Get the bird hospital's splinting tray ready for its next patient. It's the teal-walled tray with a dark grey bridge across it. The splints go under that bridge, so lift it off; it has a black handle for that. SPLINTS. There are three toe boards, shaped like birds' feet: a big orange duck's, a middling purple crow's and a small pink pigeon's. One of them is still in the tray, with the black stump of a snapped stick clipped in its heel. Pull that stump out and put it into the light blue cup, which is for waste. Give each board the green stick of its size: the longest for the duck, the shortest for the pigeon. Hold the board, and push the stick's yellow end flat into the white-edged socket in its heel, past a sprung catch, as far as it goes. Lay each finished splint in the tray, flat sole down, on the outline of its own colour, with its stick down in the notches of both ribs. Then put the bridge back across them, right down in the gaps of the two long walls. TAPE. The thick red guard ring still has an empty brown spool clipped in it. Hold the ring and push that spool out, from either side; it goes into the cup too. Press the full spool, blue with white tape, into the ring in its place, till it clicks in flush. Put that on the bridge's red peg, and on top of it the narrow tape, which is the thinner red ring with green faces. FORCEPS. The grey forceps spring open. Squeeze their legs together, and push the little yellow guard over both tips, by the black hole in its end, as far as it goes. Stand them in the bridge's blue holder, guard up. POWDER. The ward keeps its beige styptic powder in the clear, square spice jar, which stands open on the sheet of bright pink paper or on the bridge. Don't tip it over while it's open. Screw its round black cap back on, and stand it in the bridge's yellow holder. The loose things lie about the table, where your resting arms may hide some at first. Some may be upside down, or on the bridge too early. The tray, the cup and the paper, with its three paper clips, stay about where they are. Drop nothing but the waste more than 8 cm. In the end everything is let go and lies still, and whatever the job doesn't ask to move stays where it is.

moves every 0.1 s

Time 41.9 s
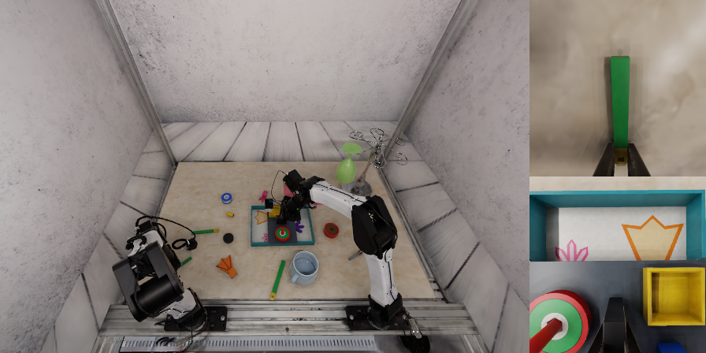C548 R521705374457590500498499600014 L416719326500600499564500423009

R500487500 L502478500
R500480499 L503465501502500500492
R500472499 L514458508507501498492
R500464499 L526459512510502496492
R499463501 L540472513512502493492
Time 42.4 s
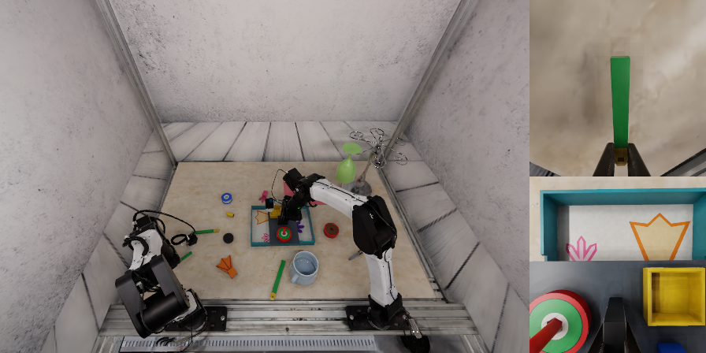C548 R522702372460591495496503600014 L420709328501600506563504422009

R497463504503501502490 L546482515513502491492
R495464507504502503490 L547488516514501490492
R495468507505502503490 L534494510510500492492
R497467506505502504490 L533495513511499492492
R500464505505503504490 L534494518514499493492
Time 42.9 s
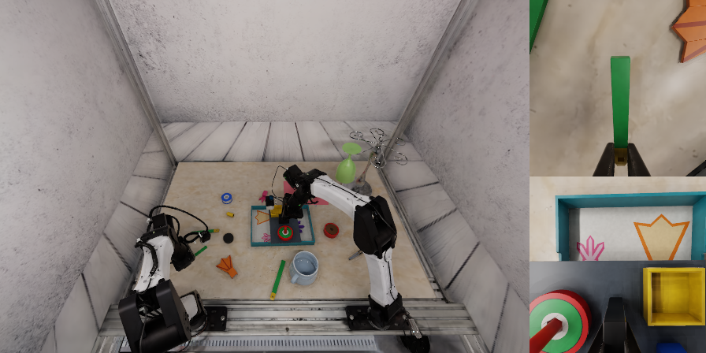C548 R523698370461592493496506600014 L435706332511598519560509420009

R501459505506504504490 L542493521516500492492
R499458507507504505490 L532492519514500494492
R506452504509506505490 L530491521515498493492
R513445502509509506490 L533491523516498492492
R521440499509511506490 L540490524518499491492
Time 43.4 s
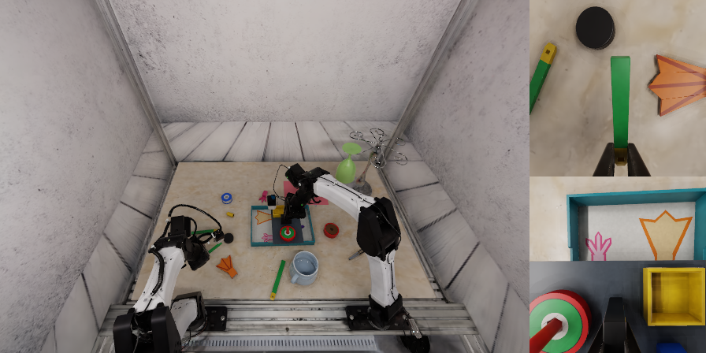C548 R526693368462592493498506600014 L449706336519593532557516420009

R518448500508510505490 L532489522515499493492
R524456498507512504490 L531488524516498492492
R529462496506514503490 L533487526517498492492
R537462494505517503490 L540487527519499491492
R528461500507514503490 L530486525517498493492
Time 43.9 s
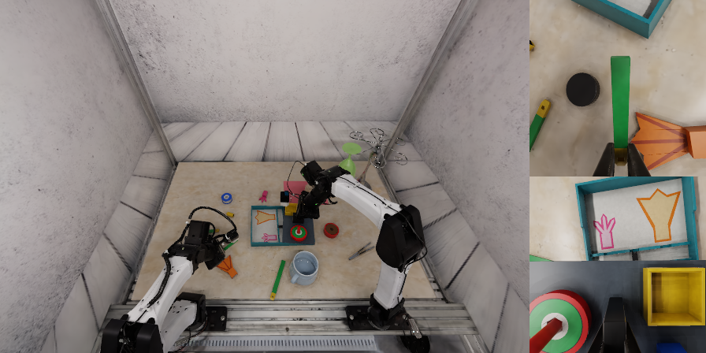C548 R537685364461592498511506599014 L464707340530586542554521419009

R528460502508515504490 L528484529518496493492
R531464501508516503490 L531482531520496492492
R539467497506518503490 L539482532522497491492
R531468501507516503490 L529482528519496492492
R532469502508516503490 L529479530520495491492
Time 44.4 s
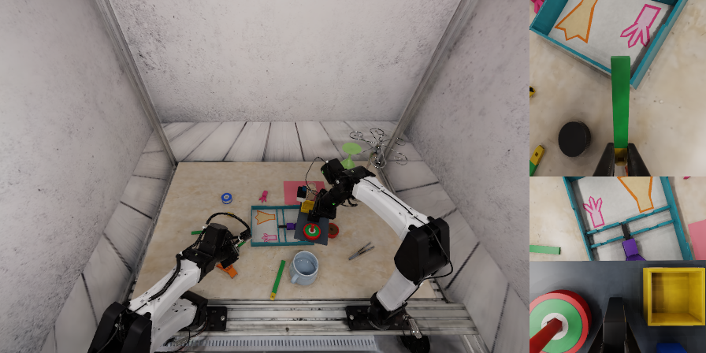C548 R550678362461592506527505596014 L477707344537577552554528421009

R533473502507517502490 L533476533522495490492
R540475501507519502490 L541477533523497489492
R531475504507516502490 L531477528520497491492
R532477505508516502490 L531472531521496489492
R534480506508517502490 L536468532523496487492
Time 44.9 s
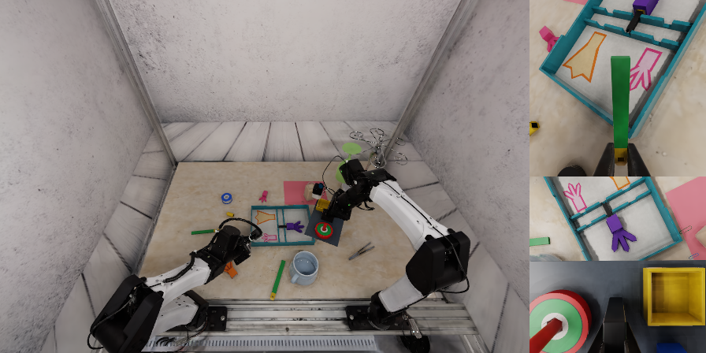C548 R564676361464592512543505590014 L489707350542566562554536424009

R539483505507518501490 L542471531524497487492
R544484510508520501490 L545471530525498486492
R543486512509520501490 L545465532526497484492
R541490511509520501490 L545461533527497483492
R541493515509520500490 L545457532527497482492
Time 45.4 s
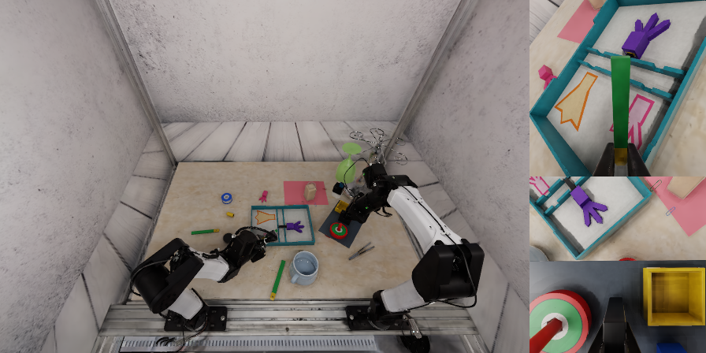C548 R581679361467593518563507577014 L504710355548553569553545428009

R540494519510520500490 L545453532526498481492
R541495522511520499490 L545452531526498481492
R540499524511519499490 L536454526523498483492
R539502526511519498490 L528457521520498485492
R539504528511519498490 L521459517517498487492
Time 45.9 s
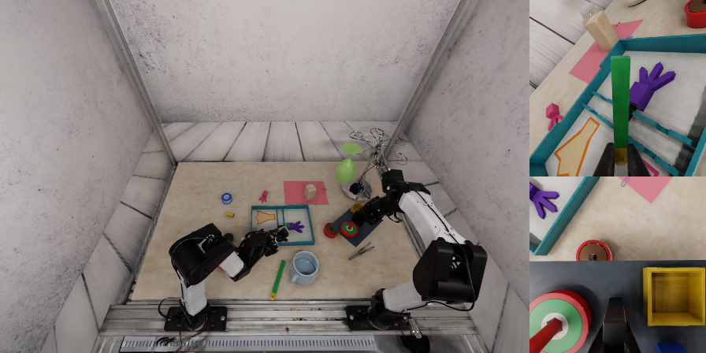C548 R596685364473593526579506561014 L517707362554536576557551435009

R529500525510514498490 L516463514514497489492
R529504528509514498490 L512468511511497491492
R530507530509515498490 L508473509509497492492
R534512532509517497490 L506476508508498493492
R529506528509514497490 L506477508508498493492
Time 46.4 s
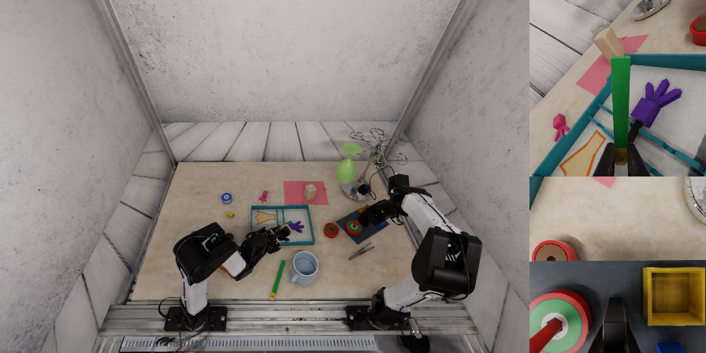C548 R605693368477593529587506550014 L519704363555530578559551438009

R527506530509514497490 L506478507507498494492
R527507534510514497490 L505481506506498495492
R527509534510514497490 L504486504505499496492
R525508531509512497490 L502492502503499498492
R521503529509511496490 L500497501
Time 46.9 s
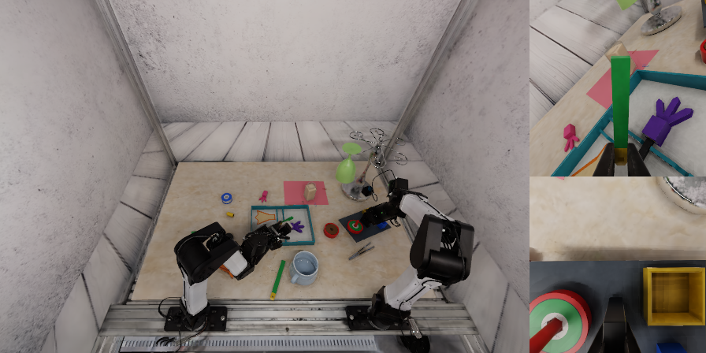C548 R612704374481593531592506539014 L520698365555522580563552442009

R516496526510508496490
R513493522510507497490
R511495518509506497490
R510498516508505497490
R510497516508505497490
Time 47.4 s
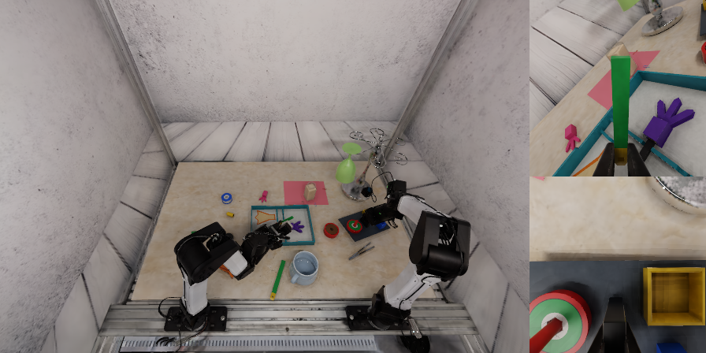C548 R613709376483593533593505536014 L520698365555521581563552443009

R510496516508504497490
R510495517508505497490
R510497515507505497490
R509497514506504498490
R509499511505504498490
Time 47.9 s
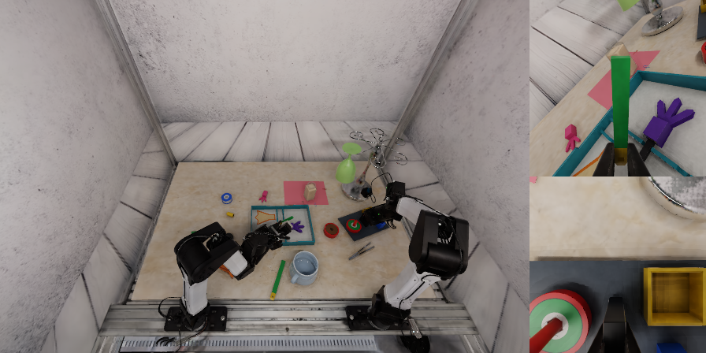C548 R614710378484592536593502536014 L520698365555521581563552443009

R508501510505504498490
R507501508504504499490
R507501506503505499490
R506501505502505499490
R506501504501505499490
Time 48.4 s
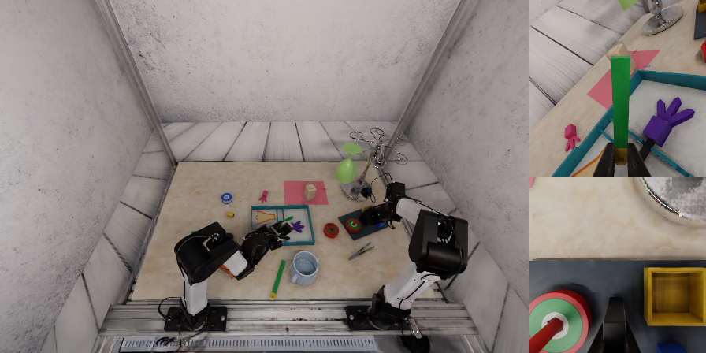C548 R614711379484591539593501536014 L520698365555522581563552443009

R506501503501505499490
R506500503501505499490
R506501503501505499490
R506501503501504499490
R506501503501505499490
R506501503501504499490
R506500503501504499490
R506501503501504499521 L500499500501500499492
R506501503501504499521 L500498500502499499492
R505500503501504499525 L499496500503498499492
R505494505502502499508 L499492500505497498492
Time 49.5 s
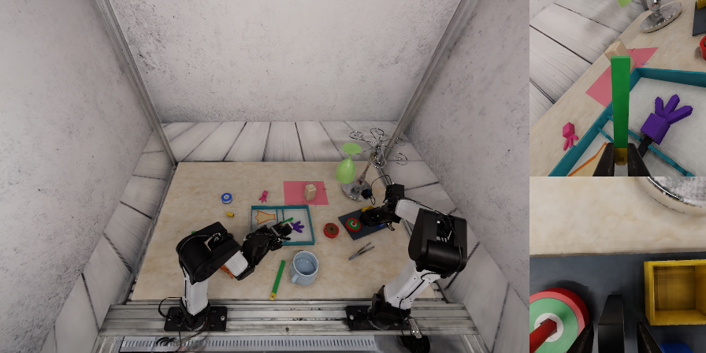C548 R615713379485591538595502533039 L520699365555522581563553443009

R503491507503501499500 L498491501505497497492
R502491505503500499500 L497491501505496497492
R503485503503499499500 L497493501504497498492
R503479500503499499500 L497493501504498498492
R504467493 L497495501503499498492
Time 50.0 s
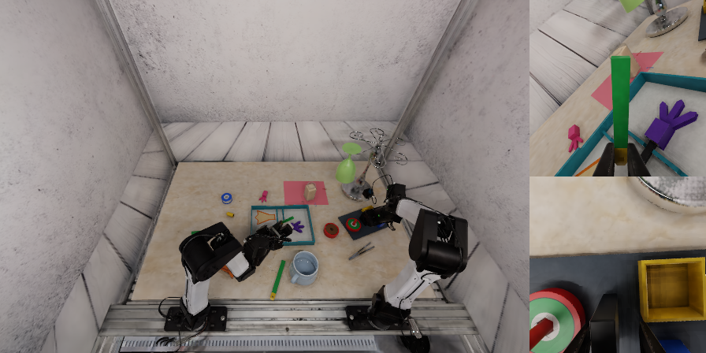C548 R616712378486591538595501531041 L521698365553518583565554446009

R503457486502499500500 L497496500
R493456478498500502491 L497497500
R483461470494501505491 L497499499
R482476473493501505495 L497501499
R473485471489502508500 L498502499
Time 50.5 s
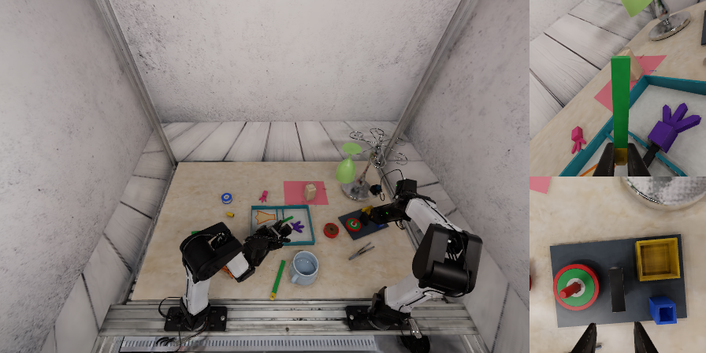C548 R616699372487592537596503527033 L520697365553516583566554448009

R464489471486503510500 L499501500
R462489473486504510500
R459485473486505511500
R458483474485507512500
R461484477486507511500
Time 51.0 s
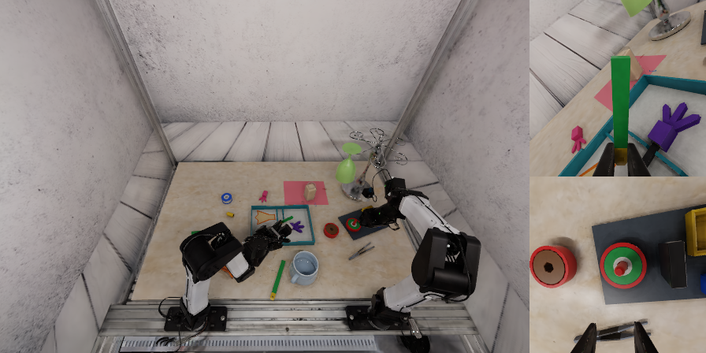C548 R603697364479595522596517520033 L520697365553516583566554448009

R458484478485508512500
R455484477483508513500
R459485480485507512500
R457486481483508513500
R455489481481509514500
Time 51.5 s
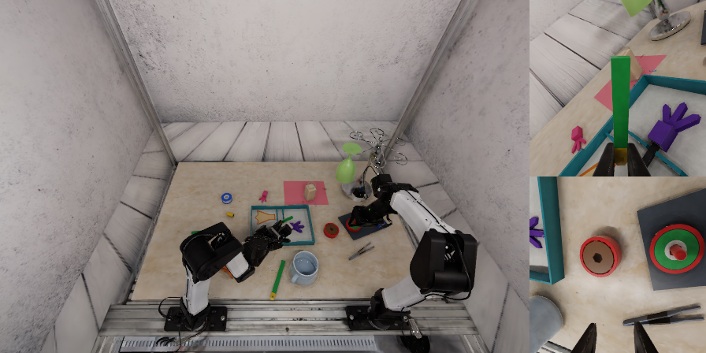C548 R589692359469595510595530508033 L520697365553516583566554448009

R459491483482507513500
R457490485481508513500
R455488486480508513500
R459488488483507512500
R457488489482508513500
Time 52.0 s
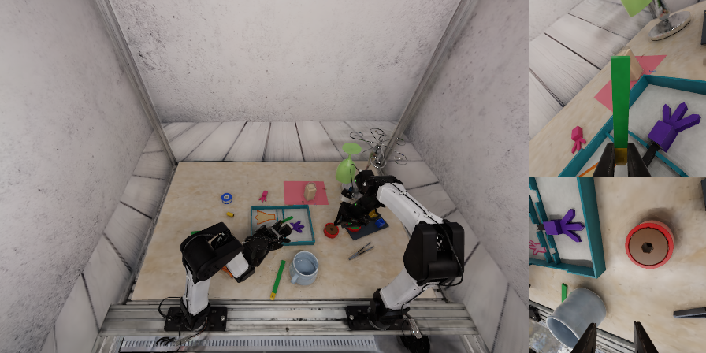C548 R574689358458591497591542494033 L520697365553516583566554448009

R455487490480509513500
R460487492482507512500
R457487494481507513500
R456486495480508513500
R459486496481507512500
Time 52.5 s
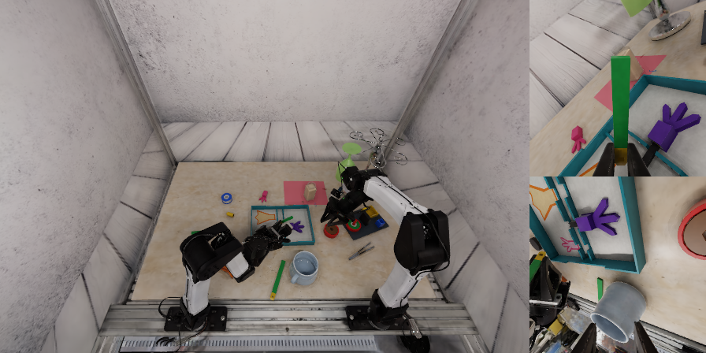C548 R560686359446583486583550477033 L520697365553516583566554448009

R456486498481507513500
R456485500480507513500
R458485501481507512500
R462486502482506511500
R469487500484505510500
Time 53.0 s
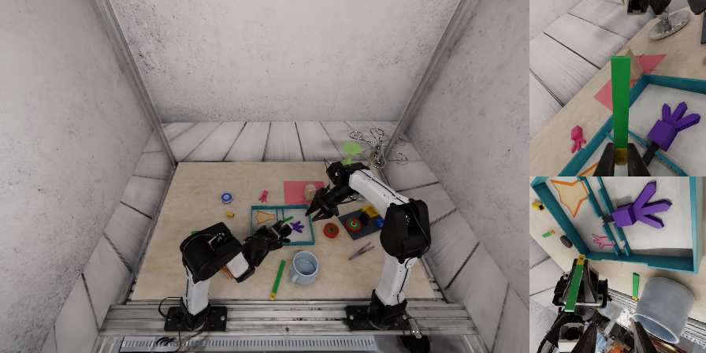C548 R546683363435573479575555462033 L520697365553516583566554448009

R473488500486504509500
R477490498487503507500
R479491497488502506500
R483492496490501505500
R485493495491500505500
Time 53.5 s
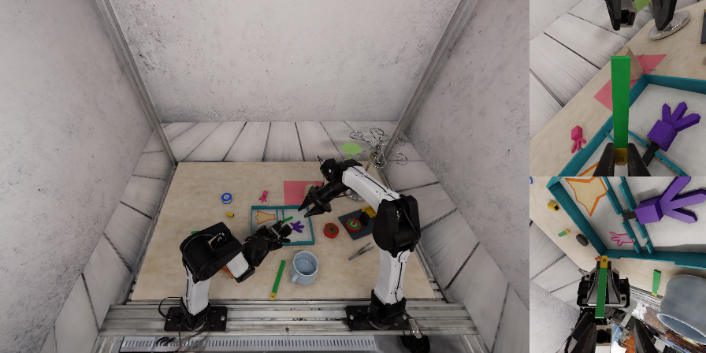C548 R540681366430567476569555454033 L520697365553516583566554448009

R487494495491500505500
R486494496492500505500
R486495496492500504500
R487495495492500504500
R490495494493499504500
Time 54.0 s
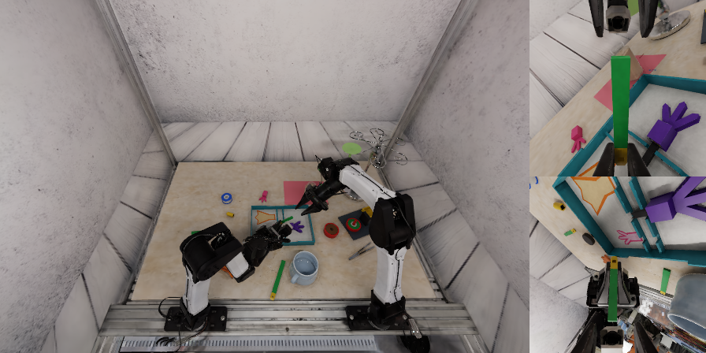C548 R537680368428565475567556451033 L520697365553516583566554448009

R492496493494499503500
R494496492495499503500
R494496492495498502500
R494496492495498502500
R494496492495498502500
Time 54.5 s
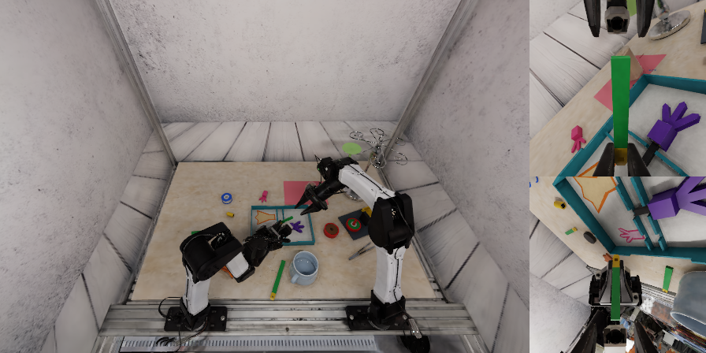C548 R536680368427563473567555449033 L520697365553516583566554448009

R495498493496498502500
R497499495497499502500
R499499498
hold
hold
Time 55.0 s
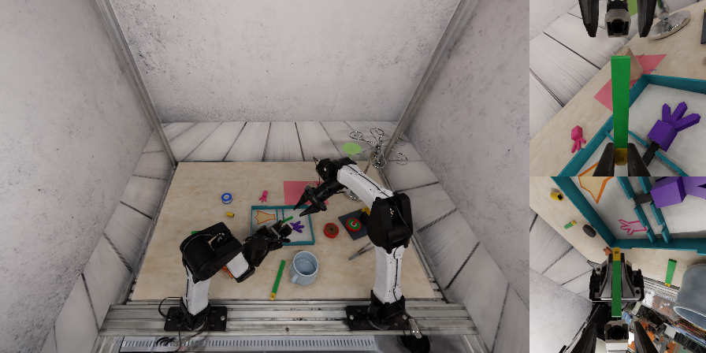C548 R535679366427561470566554448033 L520697365553516583566554448009

hold
hold
R498502500
R496504499
R491508498501501500500
R487512495
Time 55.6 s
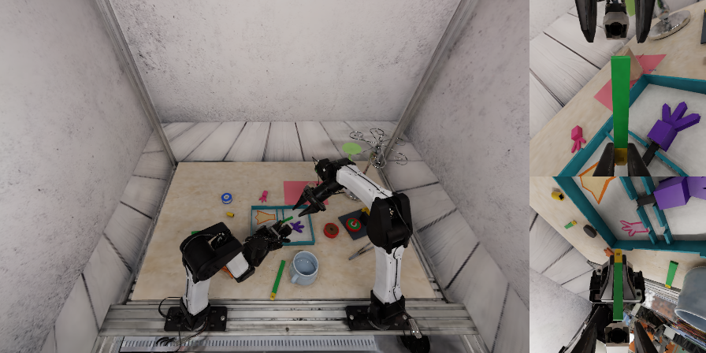C548 R534680366426561471566555449033 L520697365553516583566554448009

R489511495
R490507496
R491503499503503500500
R491503498502503500500
R491500497503503500500
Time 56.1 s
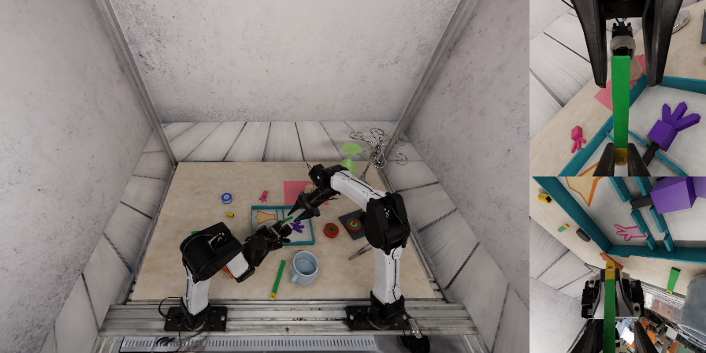C548 R530686364427561469567553447033 L520697365553516583566554448009

R492497498504502501500
R493496498504502501500
R493496498504502501500
R495494498503502501500
R497492498503501501500
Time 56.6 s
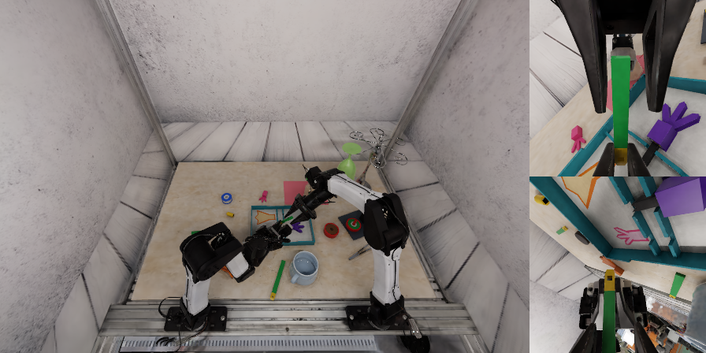C548 R527689363427561470566553447033 L520697365553516583566554448009

R498491499504501501500
R499491499503501501500
R499491498503501501500
R499491498503501501500
R500491498503501501500
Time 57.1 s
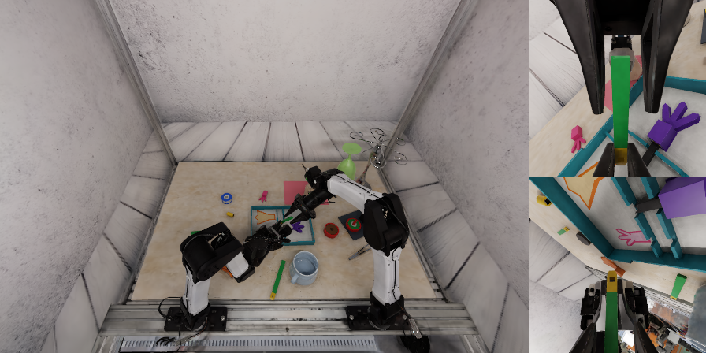C548 R526689364427561470566553447033 L520697365553516583566554448009

R500491497503501501500
R500492498
R500494499502501500467
R500498500501500500467
R500502500500500499488
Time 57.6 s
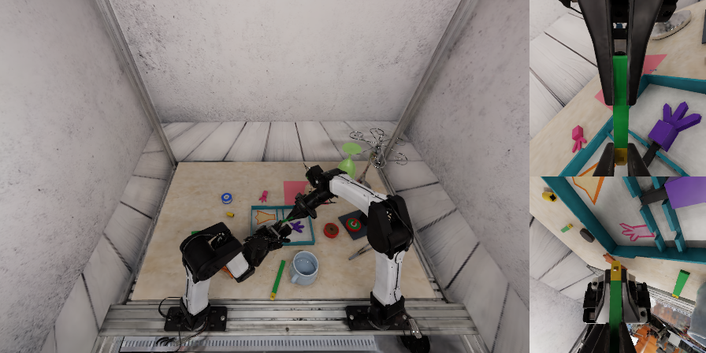C548 R527686363426561472565555448009 L520697365553516584566554448009

R500502500500500499492
R500502500500500499492
R500502500500500500492
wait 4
L501499500500500500515
L500499500500500500515
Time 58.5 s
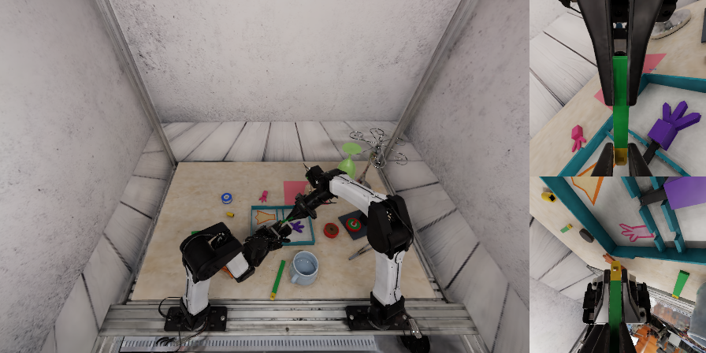C548 R527687363426561472565555447009 L520697365553517583566555448011

L500499500500500500512
hold
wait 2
L500499500500500500507
L500499500500500500507
L497497494
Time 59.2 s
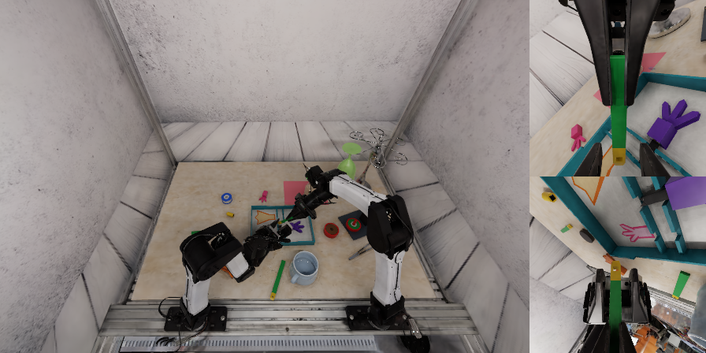C548 R526687363426561472565555448009 L520698365553517583565555448029

L493496489
L485495479
L481496471499499500500
L480496478496497499510
L480496490493494499510
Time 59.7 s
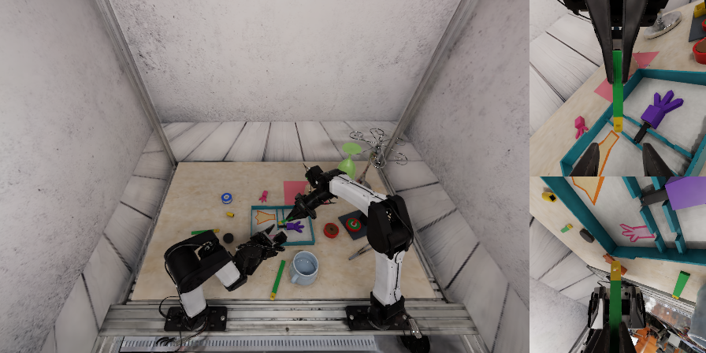C548 R526687363426561472565555448009 L515694356553517583565553446036

L483502512486491499514
L485513526480489501509
L487520538475487502505
L491523542473488503500
L492525539471489502500
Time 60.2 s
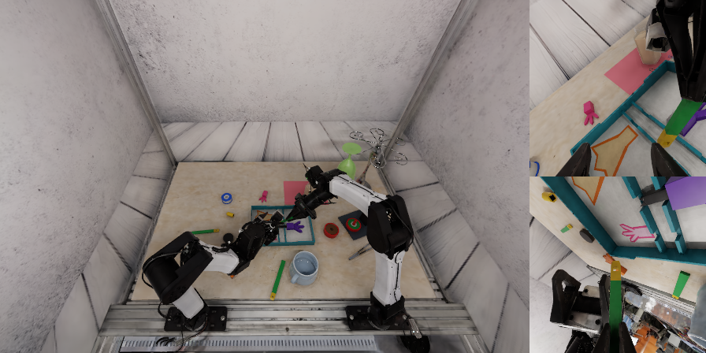C548 R526687363426561472565555448009 L510692369541532585576540449048

L492526537470490502500
L492531535469490503500
L491535534468490503500
L490536532468490503500
L490534532468489502500
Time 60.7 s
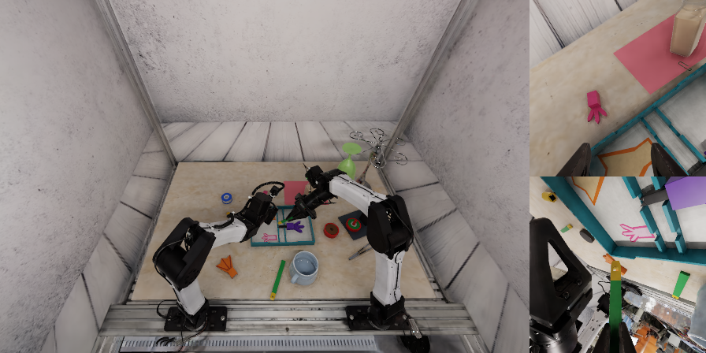C548 R526687363426561472565555448009 L508695388529557577584524451048

L490531531469489502500
L490530531469489502500
L489530527470489502500
L488530521471490502500
L489529512474492502500
